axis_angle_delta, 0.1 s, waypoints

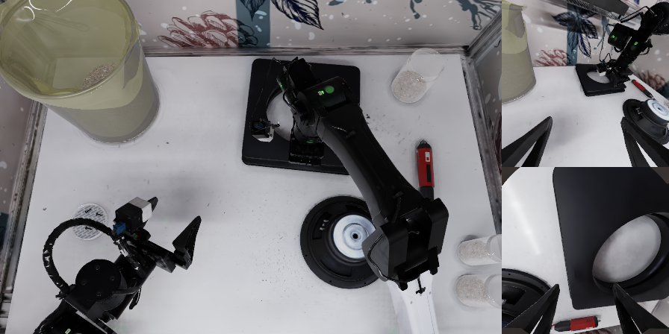R 449 -105 91, 10 -1 -99, 99 -10 10, 77. L 271 151 197, 84 -46 -29, -41 -88 23, 95. Camera 147 2 848, 31 1 -95, 0 -100 -1

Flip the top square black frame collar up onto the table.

right position: -0.4 0.1 -3.4; rotation: -0.06 1.00 -0.01 3.2; gripper: 7.6
left position: 0.0 0.0 0.0
